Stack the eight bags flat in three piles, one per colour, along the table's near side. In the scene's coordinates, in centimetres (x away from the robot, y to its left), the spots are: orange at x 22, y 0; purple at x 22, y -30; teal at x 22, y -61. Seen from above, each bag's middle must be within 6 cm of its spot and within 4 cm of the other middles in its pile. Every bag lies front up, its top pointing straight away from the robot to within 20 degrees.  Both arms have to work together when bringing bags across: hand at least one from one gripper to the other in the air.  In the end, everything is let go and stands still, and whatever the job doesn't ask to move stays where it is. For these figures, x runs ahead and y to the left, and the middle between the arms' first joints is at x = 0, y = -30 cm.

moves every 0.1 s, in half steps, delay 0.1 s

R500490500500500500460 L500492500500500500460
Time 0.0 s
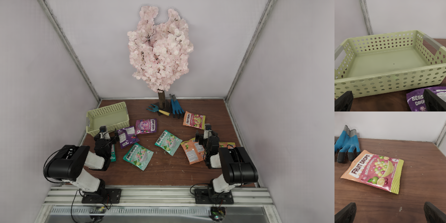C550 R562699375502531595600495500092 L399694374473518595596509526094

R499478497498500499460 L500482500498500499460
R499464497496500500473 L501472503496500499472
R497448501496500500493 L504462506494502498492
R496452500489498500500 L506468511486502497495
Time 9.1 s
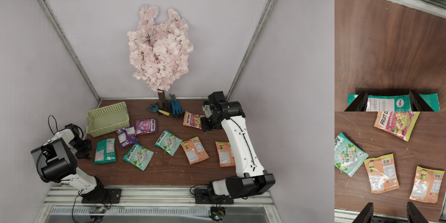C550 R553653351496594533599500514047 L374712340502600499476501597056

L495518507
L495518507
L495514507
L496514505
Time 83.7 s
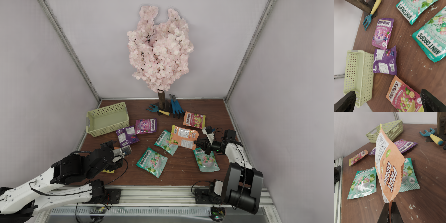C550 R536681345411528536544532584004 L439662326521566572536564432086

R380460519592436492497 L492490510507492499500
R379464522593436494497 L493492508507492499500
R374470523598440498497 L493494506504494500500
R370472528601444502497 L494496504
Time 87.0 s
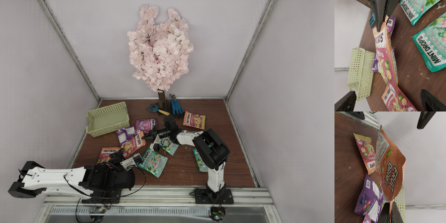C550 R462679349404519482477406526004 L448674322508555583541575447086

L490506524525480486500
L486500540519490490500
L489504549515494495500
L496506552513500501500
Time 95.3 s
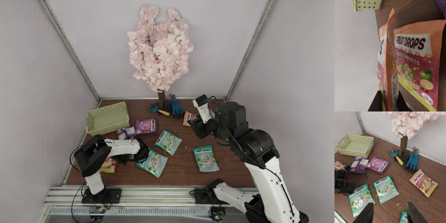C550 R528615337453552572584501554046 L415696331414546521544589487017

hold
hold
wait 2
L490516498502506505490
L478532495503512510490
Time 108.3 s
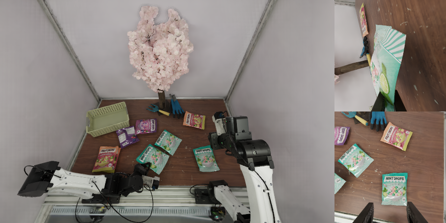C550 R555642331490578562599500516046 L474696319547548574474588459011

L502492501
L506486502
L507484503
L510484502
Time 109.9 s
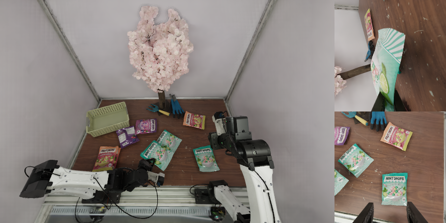C550 R555642331490578562599500516046 L484687322548550572470587460011

L666500522494574509490
L676490517496580500490
L682482513497586492490
L683480507498588488490
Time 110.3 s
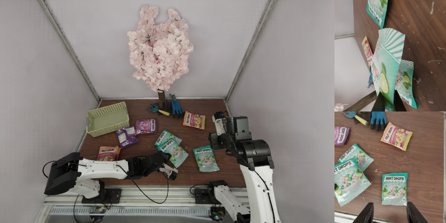C550 R555642331490578562599500516046 L507690330560558555453581466011

L679486501499592480490
L677490494499594476490
L654508487500592472490
L632518482504586469490
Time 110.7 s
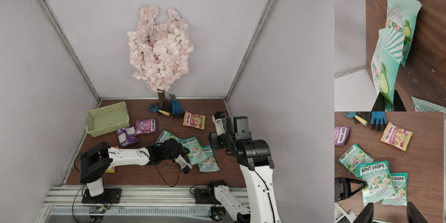C550 R555642331490578562599500516046 L534691336578555529448584482011

L586530474504568474490
L553534470503552477490
L525512469503538482490
L516488476502528484490
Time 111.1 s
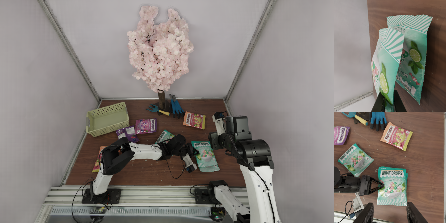C550 R555642331490578562599500516046 L547701335587550507451587494011

L510474485502520484490
L509474489502516486490
L506480491500514489490
L504484491499514491490
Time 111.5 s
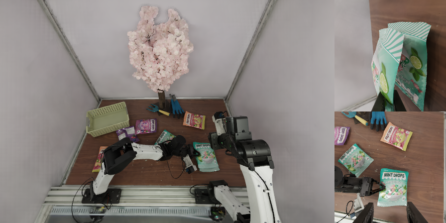C550 R555642331490578562599500516046 L549700334589546504454589497011

L502488490499512493490
L502490490500510496490
L501496492499506497490
L500500494
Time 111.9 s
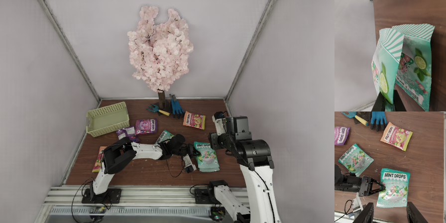C550 R555642331490578562599500516046 L549699333590543500457590499011

hold
hold
hold
hold
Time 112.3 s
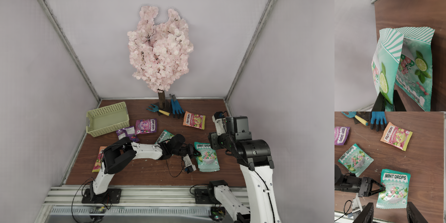C550 R555642331490578562599500516046 L549698333590543498457590500011

L501508498
L500512496
L500522496
L500530496
L497548497
L493560495
L490562494499498504507
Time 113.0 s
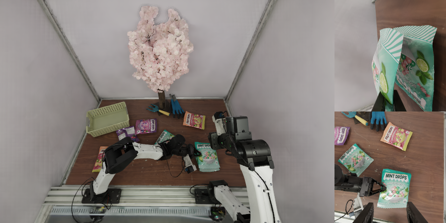C550 R555642331490578562599500516046 L550700333591541499459591501011

L488556493
L491540494499498504514
L497524497
L496526494498498506500
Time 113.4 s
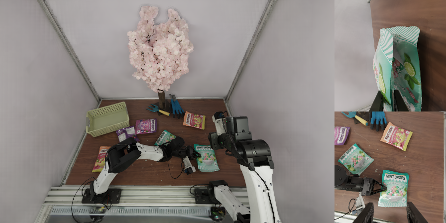C550 R555642331490578562599500516046 L550704333592540499460592501019

L496532494495498507496
L492534493494498509505
L488534493494498509506
L477534493494498509505
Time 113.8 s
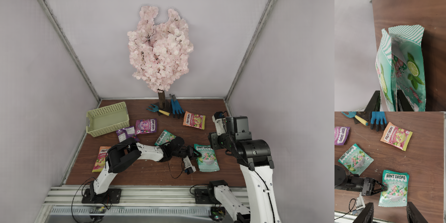C550 R555642331490578562599500516046 L550703333592539499461592502025

L466534493494498510500
L447536492494498510500
L436526494494498509500
L434502497497498507500
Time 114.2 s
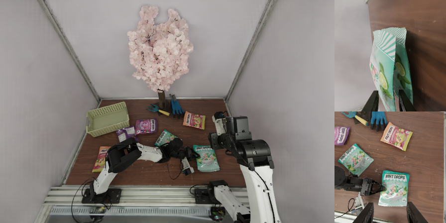C550 R555642331490578562599500516046 L546708333591541499459591500028

L443476497
L458442496
L464426492
L467428491497500507517
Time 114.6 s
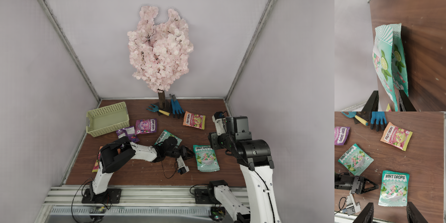C550 R555642331490578562599500516046 L540701334592539500461592501028

L468438489494500510517
L473466491492500514509
L477484493491500516500
L481504494491498516500
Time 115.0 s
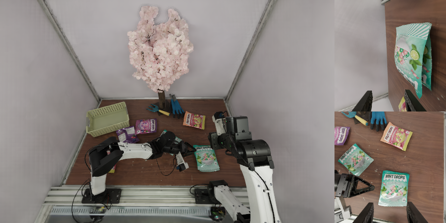C550 R555642331490578562599500516046 L539687333593537500463593503044

L479514494492498514500
L481516494493498512500
L483512495496498511500
L483512495496498511500
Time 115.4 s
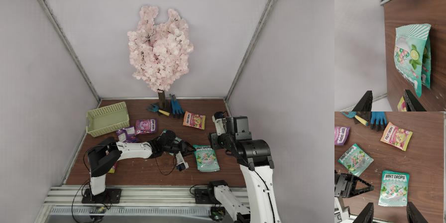C550 R555642331490578562599500516046 L538687333592539499461592502044

L484510496496498511500
L486508497496498509500
L489508500497498507500
L493510501
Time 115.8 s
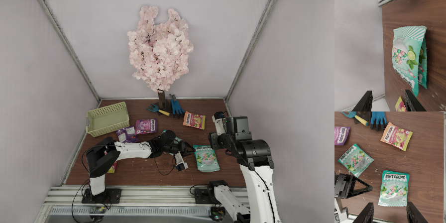C550 R555642331490578562599500516046 L537687332591541498459591500044

L495508502
L497506501
hold
hold
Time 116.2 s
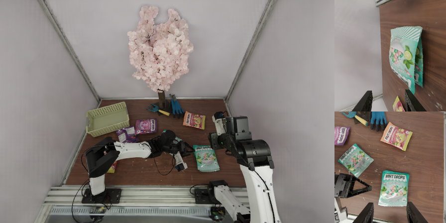C550 R555642331490578562599500516046 L536688332590543498457590499044

hold
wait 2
L497486501492494499500
L494472504484488498500
L485468509465474497500
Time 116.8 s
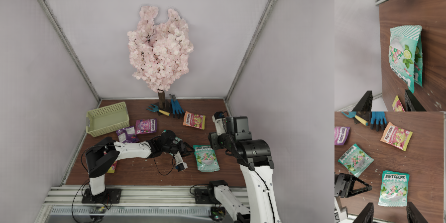C550 R555642331490578562599500516046 L536688333590543499457590498044

L478474513449464497500
L470492516432454497500
L467508519422446496500
L464514520417442492500
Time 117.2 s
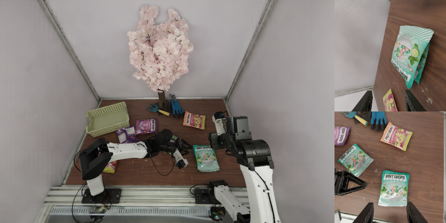C550 R555642331490578562599500516046 L532684334591542505461588472044

L466508521415438487500
L467500523417436482500
L468494526416434477500
L465492527417434475500
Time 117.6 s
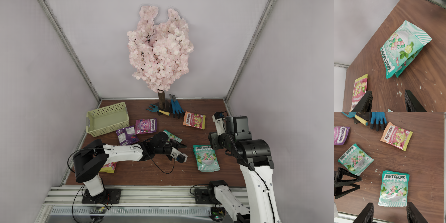C550 R555642331490578562599500516046 L526687335588545515477568431044

L464492526418434473500
L462492526419434472500
L461492523420432468500
L458492524421432466500
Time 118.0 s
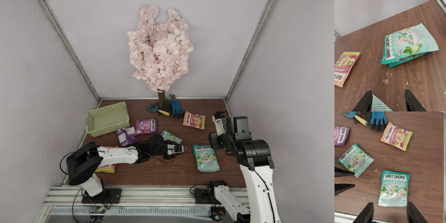C550 R555642331490578562599500516046 L519688338585545525508537407044

L458490524421432466500
L458488524424430463500
L455490525424430463500
L454498523424430463500
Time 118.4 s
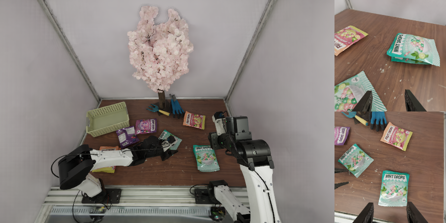C550 R555642331490578562599500516046 L512687339582545536541498409044

L454502523425430461500
L452506522426428459500
L451508521428428460500
L451510521429428456500
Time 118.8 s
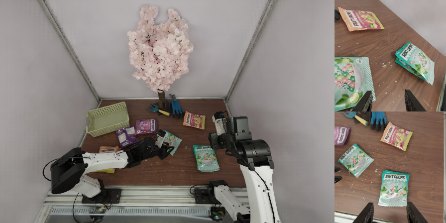C550 R555642331490578562599500516046 L505686342576545547564460435044

L452510522432428455500
L452514522435428452500
L452514522436428450500
L451516521438426449500
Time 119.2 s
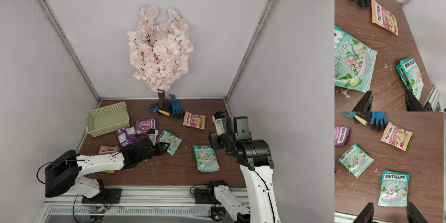C550 R555642331490578562599500516046 L498686344568546556568430476044

L451518521442426446500
L455524521447432449500
L458532520452436453500
L467538517464448460500
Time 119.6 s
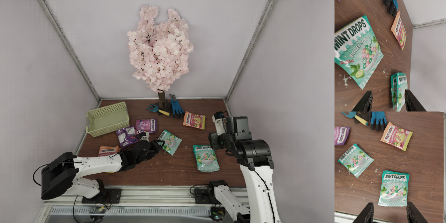C550 R555642331490578562599500516046 L492688346559548564550415518044

L474542516474458468500
L484532513485472479500
L493522512492482488500
L497508512499488493500
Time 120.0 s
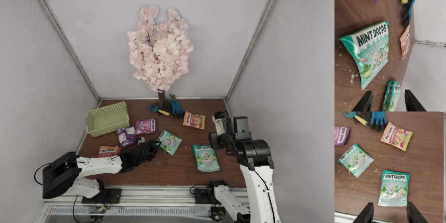C550 R555642331490578562599500516046 L488693346554549568533413537044

L498508510499492497500
L499512508500494500500
L497514507
L498512506
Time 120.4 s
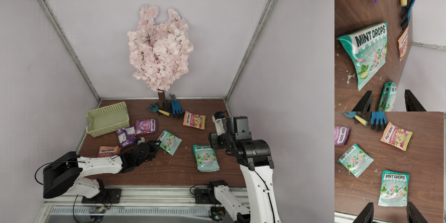C550 R555642331490578562599500516046 L488693347554548569529412538044

L499508504
L499504502
hold
hold
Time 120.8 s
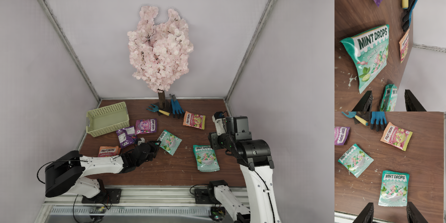C550 R555642331490578562599500516046 L488694348552548570529412538044

hold
hold
L506522502499492502500
L513540505499484502500
L512560503499486502500
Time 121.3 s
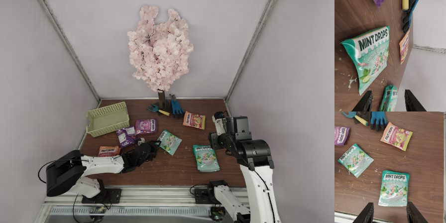C550 R555642331490578562599500516046 L488696349550549571529413539044

L513556501501490496500
L509538504504494491500
L511528504506498491500
L515516506506500491500
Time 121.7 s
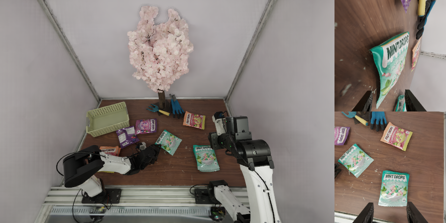C550 R555642331490578562599500516046 L487708349544552573529414543044

L517508507506500491500
L515504506505502493500
L514504503
L514504503
